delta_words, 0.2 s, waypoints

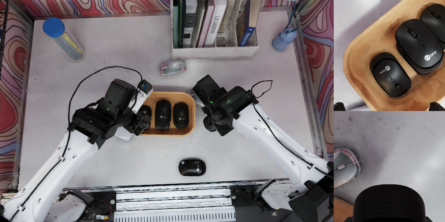R 172 722 139, 14 99 8, 56 -1 -83, 59. L -100 692 158, 25 91 33, 77 1 -63, 83. Camera 834, 0 97 22, 100 0 0

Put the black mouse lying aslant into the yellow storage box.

R left 24 up 20 near 6 tipnear 1 ccw 12 tipright 1 close 41 L left 22 up 3 near 15 tipnear 1 cw 17 open 1
